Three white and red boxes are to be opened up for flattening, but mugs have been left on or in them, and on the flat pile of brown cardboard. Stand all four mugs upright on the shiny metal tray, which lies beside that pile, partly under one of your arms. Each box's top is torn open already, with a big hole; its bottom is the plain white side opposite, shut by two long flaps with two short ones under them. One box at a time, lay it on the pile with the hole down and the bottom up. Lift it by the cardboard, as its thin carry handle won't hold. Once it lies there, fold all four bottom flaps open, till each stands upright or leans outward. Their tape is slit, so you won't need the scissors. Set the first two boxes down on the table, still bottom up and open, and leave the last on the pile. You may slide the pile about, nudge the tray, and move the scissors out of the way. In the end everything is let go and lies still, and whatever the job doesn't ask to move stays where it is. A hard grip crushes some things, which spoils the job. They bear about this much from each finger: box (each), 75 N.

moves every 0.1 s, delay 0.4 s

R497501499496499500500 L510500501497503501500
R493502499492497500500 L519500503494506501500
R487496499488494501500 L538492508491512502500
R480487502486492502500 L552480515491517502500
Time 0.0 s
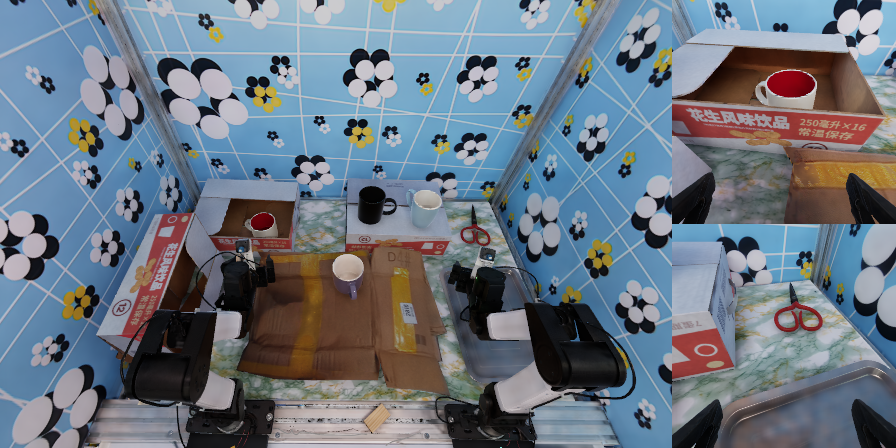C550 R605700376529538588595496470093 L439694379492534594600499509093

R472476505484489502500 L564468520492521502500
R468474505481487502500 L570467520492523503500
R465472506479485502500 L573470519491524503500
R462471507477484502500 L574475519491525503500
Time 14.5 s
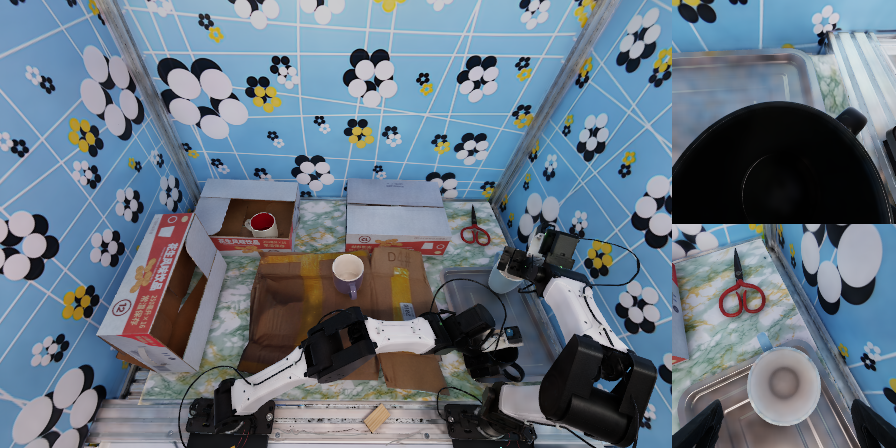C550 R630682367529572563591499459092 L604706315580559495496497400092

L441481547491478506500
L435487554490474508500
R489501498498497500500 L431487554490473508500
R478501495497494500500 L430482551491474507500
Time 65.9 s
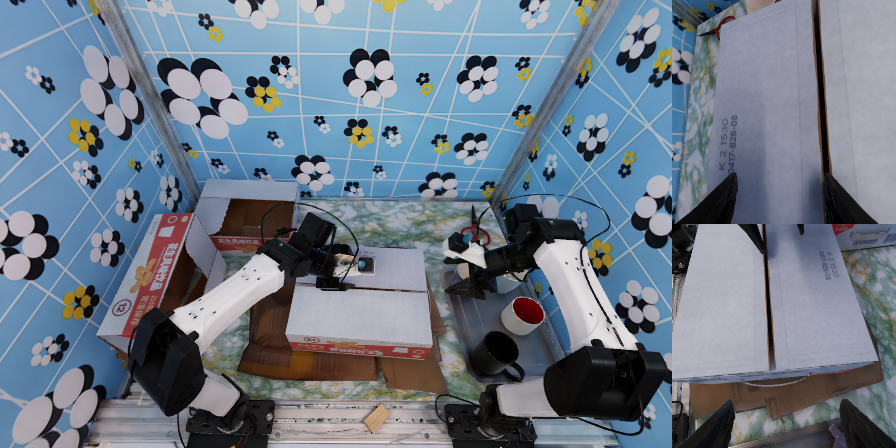C550 R566660342432572514520499598075 L512671352565571526493539408061

L498513506498500503500
L498512508498500503500
L497506507499500503500
L495500506500499503500
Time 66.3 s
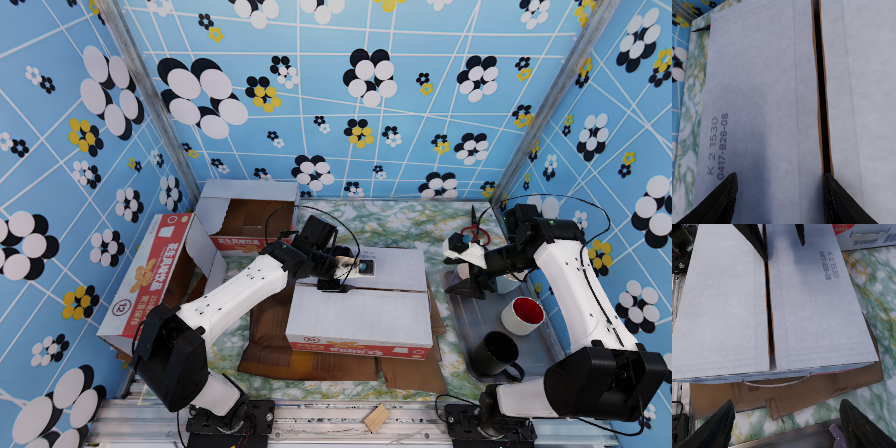C550 R566660342432572514520499598075 L512674353565572525493538408061

L495495506502499503500
L495491507503499502500
L494487507504499502500
L494482508506498502500
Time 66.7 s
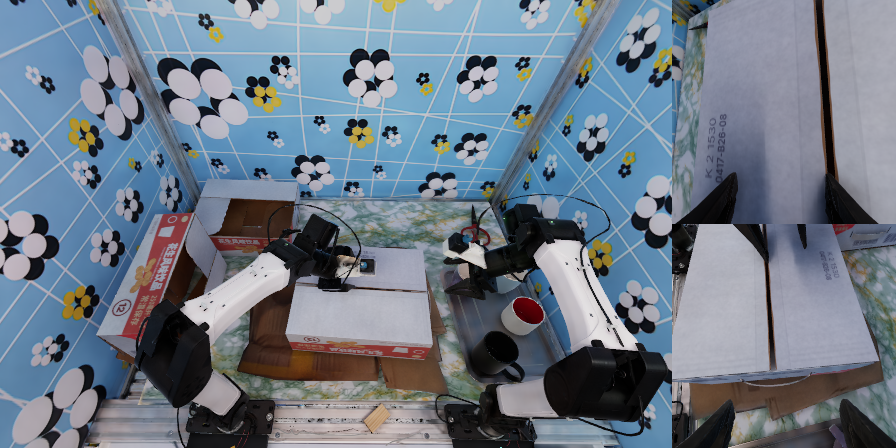C550 R566660342432572514520499598075 L513674354564573524493537407061

L494479509507498501500
L495477509508498500500
L495484508507498501500
L495491507505498502500
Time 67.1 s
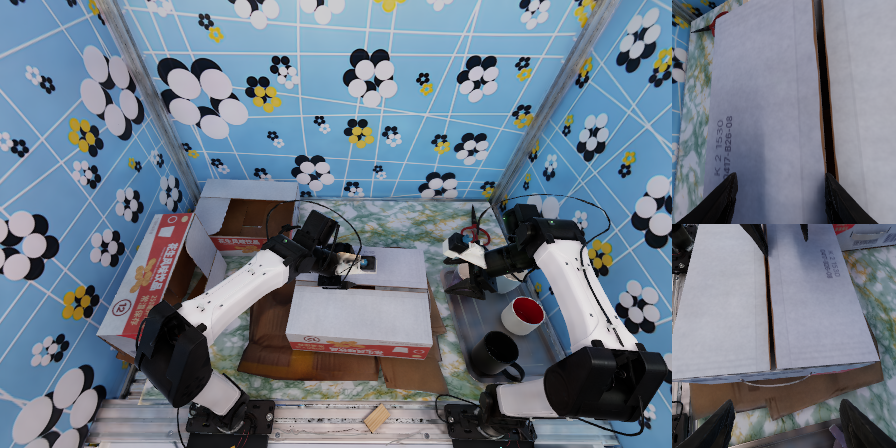C550 R566660342432572514520499598075 L513670354564573524492538408061

L495498506503498502500
L495500505503498502500
L495501506503498502500
L495501506503499502500
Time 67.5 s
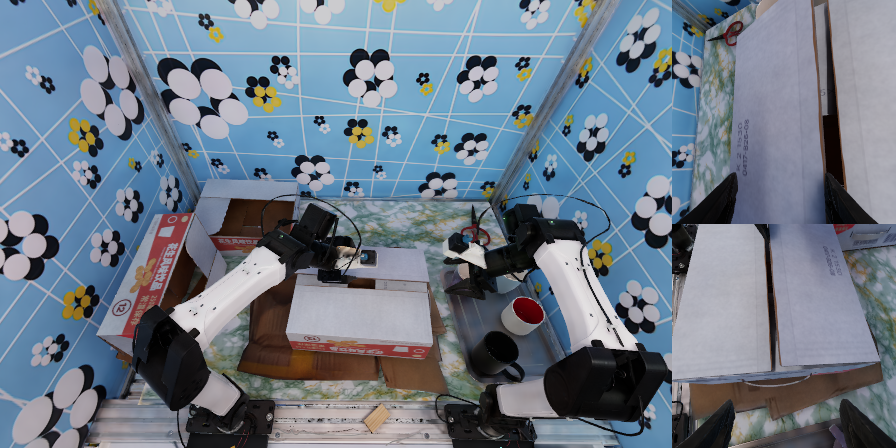C550 R566660342432572514520499598075 L513664355565570528493542409061

L495501505503499502500
L496500505
L496500504
L497500504
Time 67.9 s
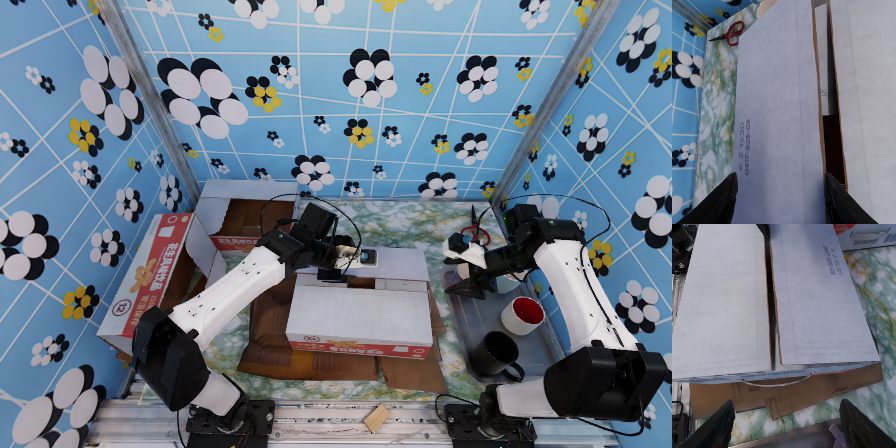C550 R566660342432572514520499598075 L513664355565571528493542410061

L497500503
L498501502
hold
hold
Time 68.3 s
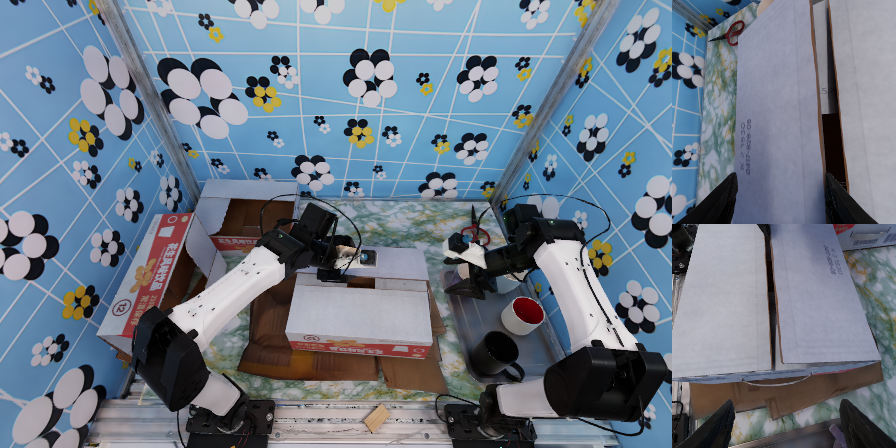C550 R566660342432572514520499598075 L512664355565571529492544410061

hold
L495495490498502498500
L489490480496503496500
R500494495496500500500 L491494490500503495500
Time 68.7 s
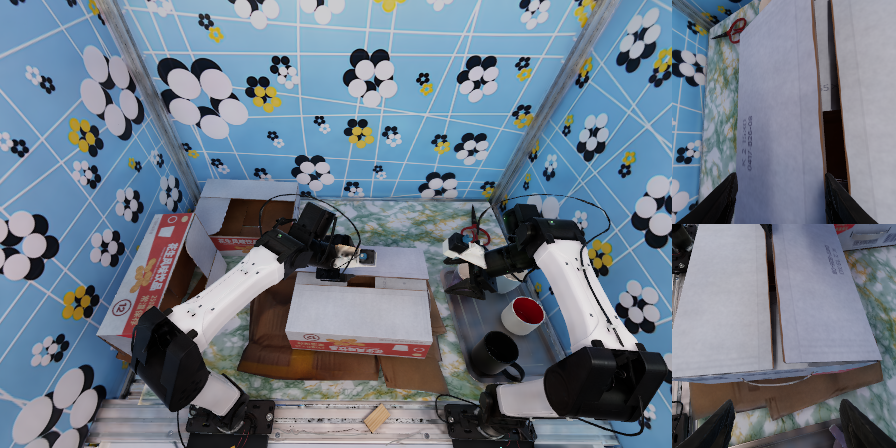C550 R566660342432572514520499598075 L512664356564571530493544411061

R500488491491499500500 L498503501503503494500
R492487496489499500500 L508515508505505494500
R484489502488500500500 L512520511506506493500
R464503509486502500500 L510508508503508494500
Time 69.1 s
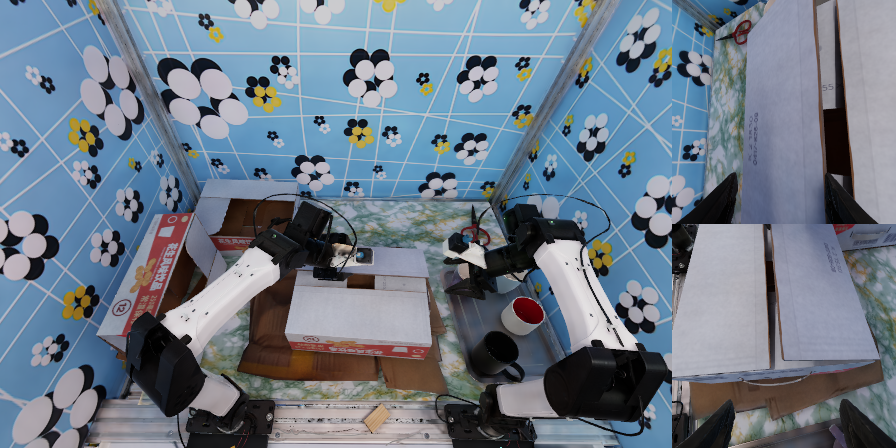C550 R566660342432572514520500598075 L508660355565568533495547412061

R449511515485504501500 L508495505498509495500
R434519517485504501500 L508481507496510495500
R427525520485504501500 L510471510494510494500
R425527512478505502500 L510471513493510493500
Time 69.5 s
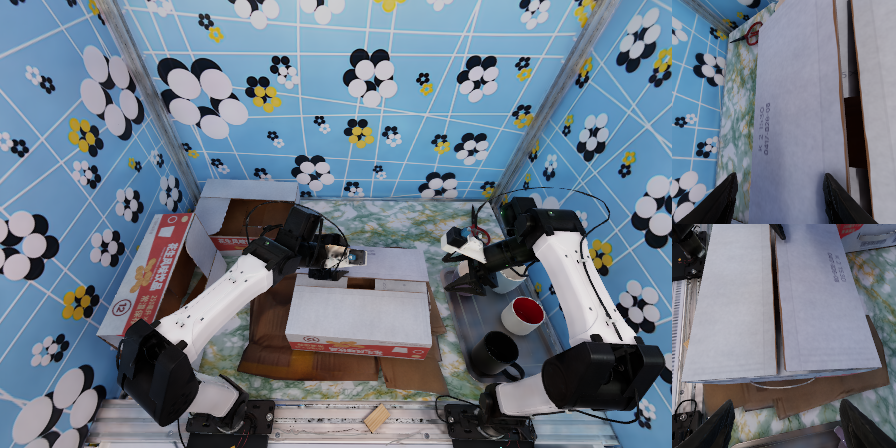C550 R561656341432573506517507598075 L507664359568563537497554416061

R426528505472505503500 L510476515492510493500
R436521500471505503500 L511484519490511493500
R443512497473504505500 L512488522488511493500
R460506496484503506500 L513494525487511493500
